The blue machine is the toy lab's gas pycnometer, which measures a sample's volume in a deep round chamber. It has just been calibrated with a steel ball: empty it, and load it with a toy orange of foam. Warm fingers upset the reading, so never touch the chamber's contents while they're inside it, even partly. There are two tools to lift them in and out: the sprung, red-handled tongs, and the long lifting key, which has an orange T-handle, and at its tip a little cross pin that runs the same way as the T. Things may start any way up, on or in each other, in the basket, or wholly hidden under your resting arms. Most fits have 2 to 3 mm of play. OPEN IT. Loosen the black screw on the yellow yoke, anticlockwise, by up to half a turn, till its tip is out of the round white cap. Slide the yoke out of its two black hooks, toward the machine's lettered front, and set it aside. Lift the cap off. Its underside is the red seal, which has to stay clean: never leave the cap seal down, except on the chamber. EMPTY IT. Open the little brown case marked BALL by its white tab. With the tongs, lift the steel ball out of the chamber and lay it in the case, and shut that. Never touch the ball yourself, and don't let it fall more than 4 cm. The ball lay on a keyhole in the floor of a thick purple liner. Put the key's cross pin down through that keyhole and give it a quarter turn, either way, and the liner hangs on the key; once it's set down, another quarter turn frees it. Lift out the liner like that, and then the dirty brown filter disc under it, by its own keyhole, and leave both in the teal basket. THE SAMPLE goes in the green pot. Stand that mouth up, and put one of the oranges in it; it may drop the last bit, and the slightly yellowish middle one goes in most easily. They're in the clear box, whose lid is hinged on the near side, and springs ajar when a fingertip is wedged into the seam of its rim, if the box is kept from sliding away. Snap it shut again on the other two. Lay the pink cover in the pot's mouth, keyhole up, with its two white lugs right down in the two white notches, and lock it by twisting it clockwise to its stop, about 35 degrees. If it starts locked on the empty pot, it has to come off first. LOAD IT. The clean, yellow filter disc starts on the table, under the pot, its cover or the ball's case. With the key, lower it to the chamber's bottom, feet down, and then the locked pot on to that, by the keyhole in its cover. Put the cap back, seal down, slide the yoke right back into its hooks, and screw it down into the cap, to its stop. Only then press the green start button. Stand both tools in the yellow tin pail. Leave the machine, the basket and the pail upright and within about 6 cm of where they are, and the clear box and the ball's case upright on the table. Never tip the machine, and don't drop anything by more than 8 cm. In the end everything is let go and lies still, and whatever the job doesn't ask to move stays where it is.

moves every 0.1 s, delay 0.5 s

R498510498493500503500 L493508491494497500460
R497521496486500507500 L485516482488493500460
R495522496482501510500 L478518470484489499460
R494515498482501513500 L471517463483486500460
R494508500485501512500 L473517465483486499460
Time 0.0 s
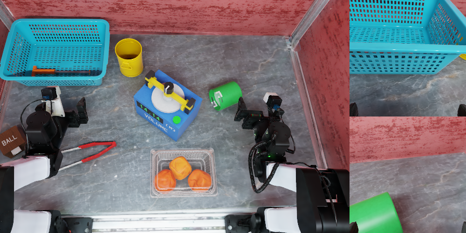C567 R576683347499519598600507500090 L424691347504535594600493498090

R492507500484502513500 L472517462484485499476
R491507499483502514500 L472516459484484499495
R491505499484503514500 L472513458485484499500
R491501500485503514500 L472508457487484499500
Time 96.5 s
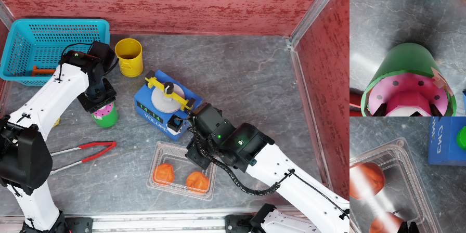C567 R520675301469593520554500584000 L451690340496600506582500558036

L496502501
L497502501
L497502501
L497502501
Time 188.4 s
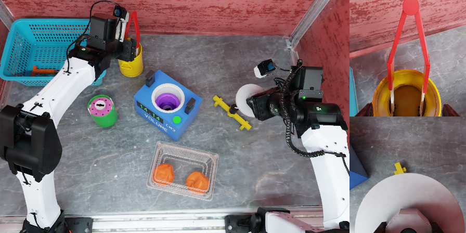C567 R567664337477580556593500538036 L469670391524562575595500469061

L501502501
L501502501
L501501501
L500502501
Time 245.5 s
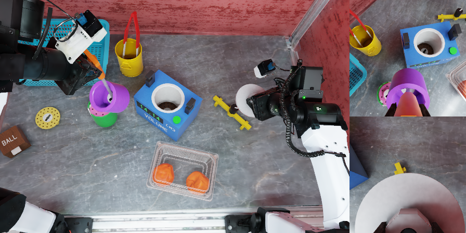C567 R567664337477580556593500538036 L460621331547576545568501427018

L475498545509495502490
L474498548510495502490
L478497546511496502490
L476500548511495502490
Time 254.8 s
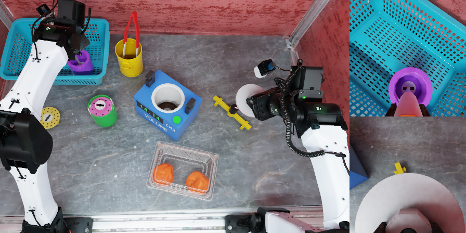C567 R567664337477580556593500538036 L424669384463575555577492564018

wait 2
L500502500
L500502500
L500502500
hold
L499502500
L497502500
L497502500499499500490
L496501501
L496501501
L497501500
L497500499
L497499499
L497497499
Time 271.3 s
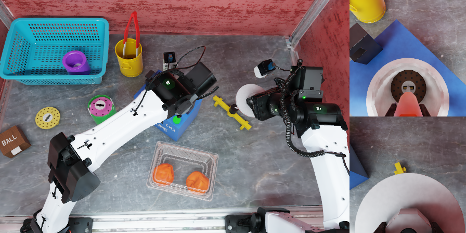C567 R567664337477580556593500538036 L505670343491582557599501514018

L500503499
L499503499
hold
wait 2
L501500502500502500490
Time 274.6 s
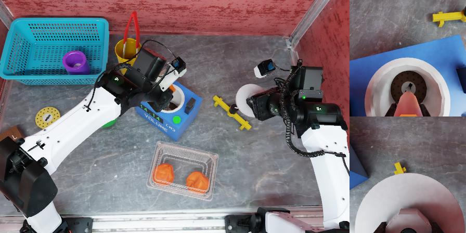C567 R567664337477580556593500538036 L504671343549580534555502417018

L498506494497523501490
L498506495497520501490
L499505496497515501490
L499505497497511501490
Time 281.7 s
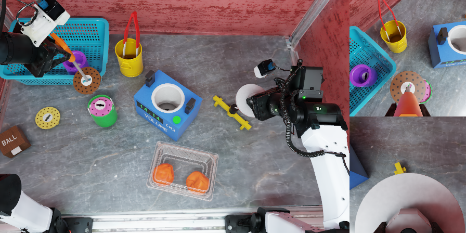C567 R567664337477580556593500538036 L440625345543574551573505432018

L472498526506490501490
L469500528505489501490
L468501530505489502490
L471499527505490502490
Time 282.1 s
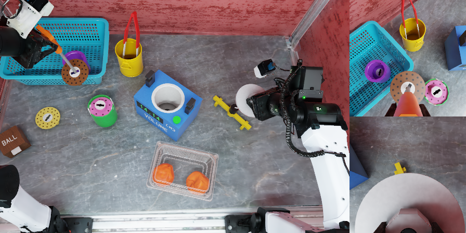C567 R567664337477580556593500538036 L432627352539574555578506438018

L468503529505489502490
L466505530505488502490
L470503527505489503490
L466506529505488503490
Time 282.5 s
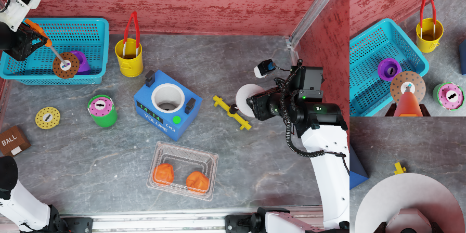C567 R567664337477580556593500538036 L422629360534572560584506445018

L465507530505488503490
L469504526505489503490
L467508528505489504490
L466510528505490504490
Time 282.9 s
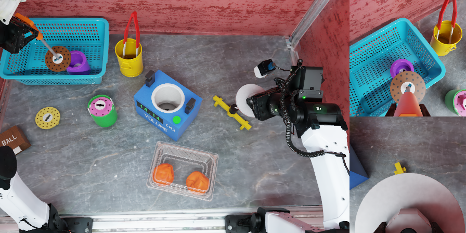C567 R567664337477580556593500538036 L415633366530572563587506451018

L471507524505491504490
L475515521504494504490
L480520518503498505490
L486530515501501504490
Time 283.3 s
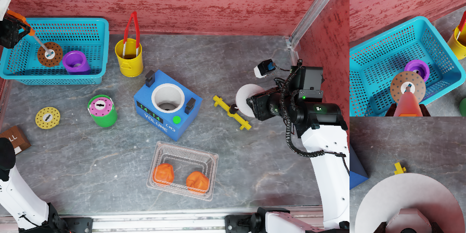C567 R567664337477580556593500538036 L407637372525571565591506458018

L489538512499504504490
L492543511498506504490
L494544511498508504490
L495541511499508504490
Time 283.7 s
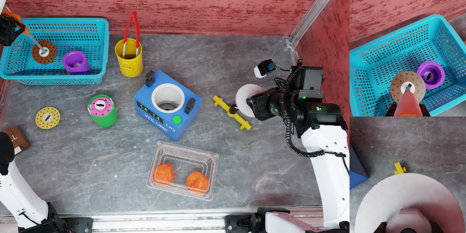C567 R567664337477580556593500538036 L400644377522571567592507462018

L495536510500508503490
L495528508500507503490
L496523508501505503490
L496520506501504503490
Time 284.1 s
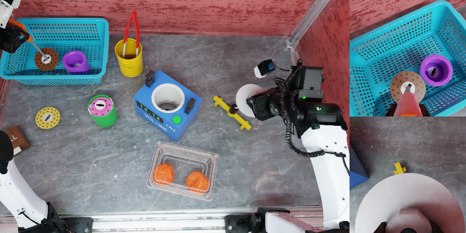C567 R567664337477580556593500538036 L399655379525574562590506457018

L497518505501503502490
L497516505500503502490
L497516505
L497515504
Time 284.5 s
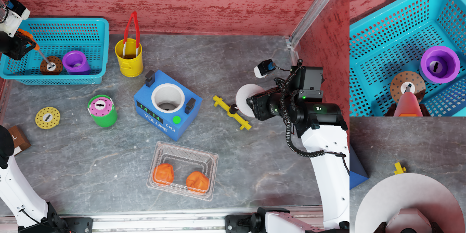C567 R567664337477580556593500538036 L398665380528576558587505451018

L498512504
L498510503
L499510503500500501490
L499510503
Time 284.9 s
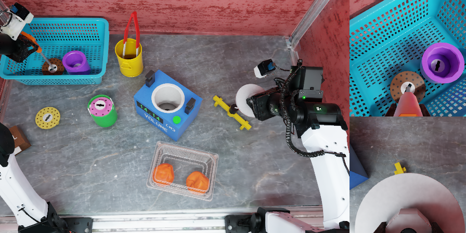C567 R567664337477580556593500538036 L398670381530577556585505448018

L499508503
L499508503
L499508502
L499508502
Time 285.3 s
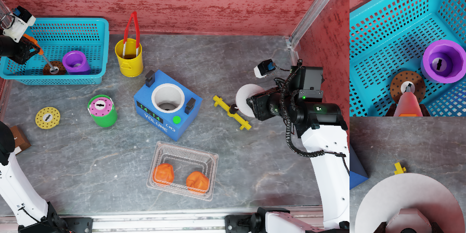C567 R567664337477580556593500538036 L398672382530577556585505448018

L499508502
L499508501
L499507501
L500505501
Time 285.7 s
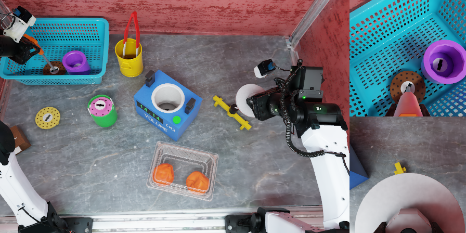C567 R567664337477580556593500538036 L398672382530577557585505448018

L500504499
L499504499
L498504498
L499504498
L499504498
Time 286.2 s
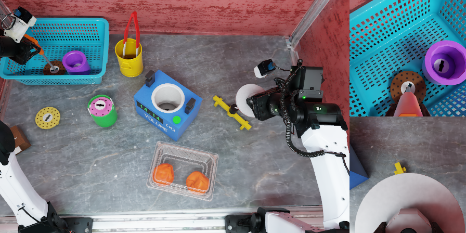C567 R567664337477580556593500538036 L398673383530576558585506448018

L499504498
L499504498
L499504498
L499504498
L498504499498497500490
L499503500497494499490
L498503502496487498490
L495503504495481498490
L494503504495476498490
L494503505494473498490
L495503504494472498490
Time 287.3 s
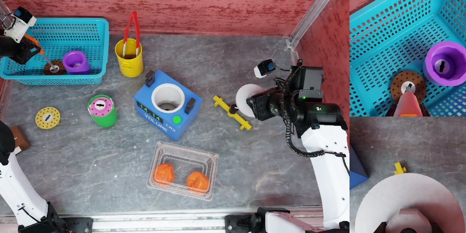C567 R567664337477580556593500538036 L398673383529576558586506449018

L494503504493471498490
L494503503494471498490
L494503503494471498490
L494503502495471498490
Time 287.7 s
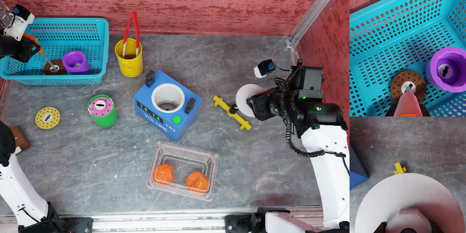C567 R567664337477580556593500538036 L397672384522577560593503463018

L494502501496472498490
L494502499497472498490
L495502497498471498490
L495503496498471499490
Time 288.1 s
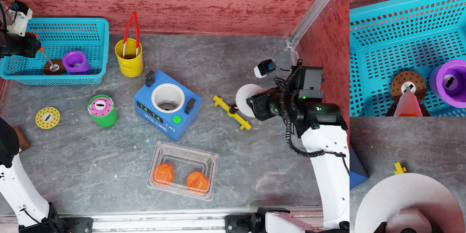C567 R567664337477580556593500538036 L397672387507579561599500488018

L495503494499471499490
L496503493499472498490
L496503492499473498490
L498503492499476498490
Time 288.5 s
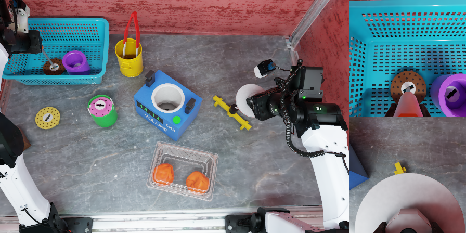C567 R567664337477580556593500538036 L397672388495580560600500508018

L500503493498480498490
L501503495498485498490
L501503496498490498490
L501503496498493498490
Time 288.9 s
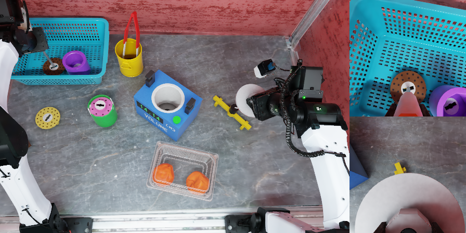C567 R567664337477580556593500538036 L397672388480579558594500534018

L501503496498495498490
L502503497498496499490
L502503497497497499490
L502502497498498499490
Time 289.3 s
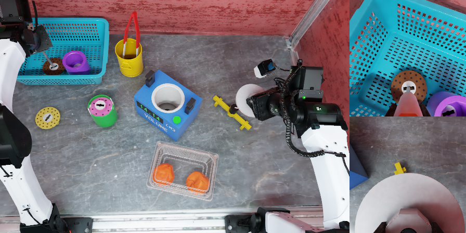C567 R567664337477580556593500538036 L398672387473579556590499544018

L502502498
L501502498
L502502498
L502502498
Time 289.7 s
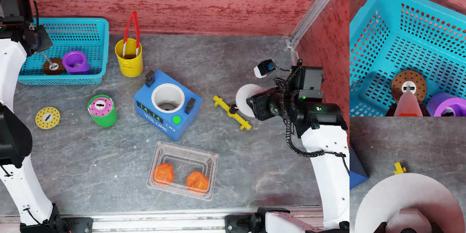C567 R567664337477580556593500538036 L397672387471579555588499547018

L502502498
L502502498
L502502498
L502502498
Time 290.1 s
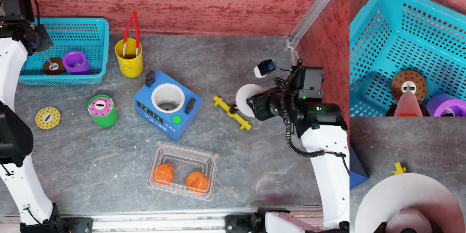C567 R567664337477580556593500538036 L397672387471579554587499549018

L502502498
L501502498
L500502498498500499490
L499502500498499499490
L498502501497498499490
L498502503
L498502504
L498502503
L498502502
L498501502501499500490
L498500502
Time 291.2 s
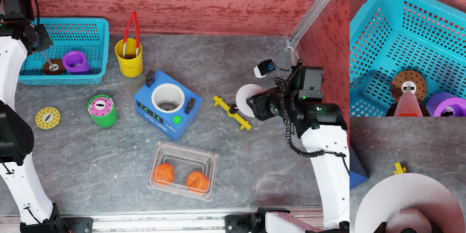C567 R567664337477580556593500538036 L397672387471580552587499549018

L498498502
L498496501502499500490
L498494501
L498492501503499501490
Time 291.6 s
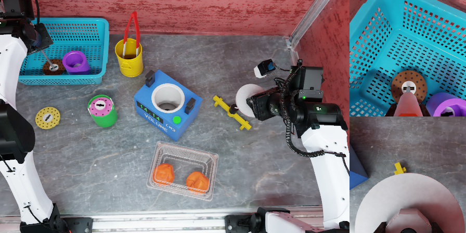C567 R567664337477580556593500538036 L397672387471581552587499550018

L499489501504499501490
L499487501504499501490
L499483500505499501490
L499480500506499501490
L499478499506499501490
L499477499506500501490
L499477499506500501490
L499477499506500501490
L499477499506500501490
L499477500506500501490
L499477500506500501490
L499478501506500501490
L499479504507500501490
L498479507508500501490
L498481508508500501490
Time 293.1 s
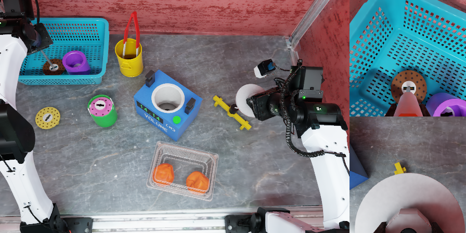C567 R567664337477580556593500538036 L397672387471581551586499550018

L498485509507500501490
L498491508505500501490
L499497506
L499499503
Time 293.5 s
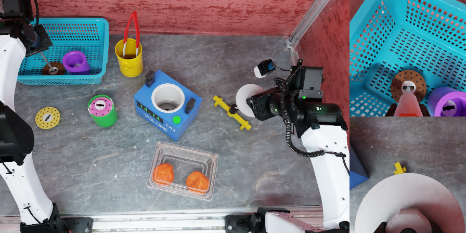C567 R567664337477580556593500538036 L398671384471582550586500550018

L499500502
hold
hold
hold
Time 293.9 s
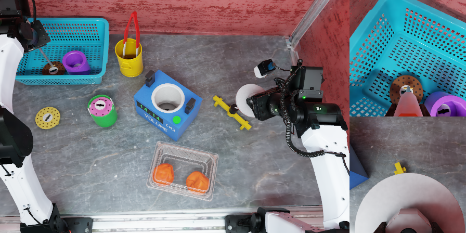C567 R567664337477580556593500538036 L397667386471578555586497550018

hold
hold
hold
L500495497
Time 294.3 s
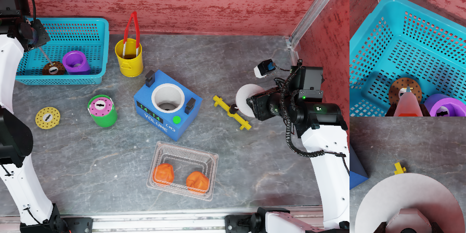C567 R567664337477580556593500538036 L397667387471578555586497550018

L500490493500499501490
L501476486501497501490
L502462479502496501490
L503448473504496501490
L505439471506495501490
L506442464505494501490
L506451457502493500490
L507467451498492498490
L506477449495491497490
L506485451494490497490
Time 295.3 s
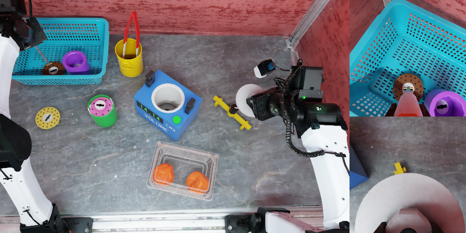C567 R567664337477580556593500538036 L398656382468576557585496552018

L507493450492489496490
L507496449492488496490
L506499453492488497490
L507506451492486498490
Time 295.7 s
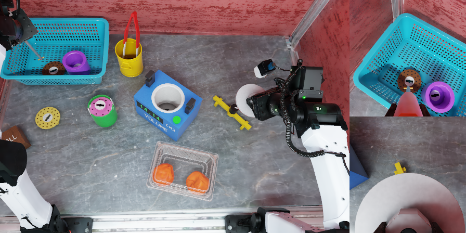C567 R567664337477580556593500538036 L400641370466574558582493557018

L508513450491485498490
L506517457491487498490
L505521459491486499490
L503527460492486501490
